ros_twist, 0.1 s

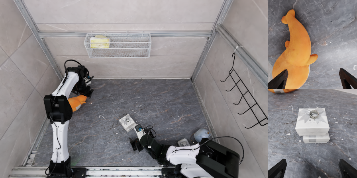R 203 -73 67, 70 49 -51, 58 -82 1, 94. L 476 306 108, 6 12 -99, -26 -96 -13, 94. Camera -129 -57 880, 65 0 -76, 0 -100 0

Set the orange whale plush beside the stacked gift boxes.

right_twist: {linear: {x: 0.000, y: 0.000, z: 0.000}, angular: {x: 0.00, y: 0.00, z: 0.00}}
right_gripper: {position: 0.095}
left_twist: {linear: {x: 0.012, y: 0.029, z: -0.018}, angular: {x: 0.02, y: 0.00, z: -0.06}}
left_gripper: {position: 0.095}
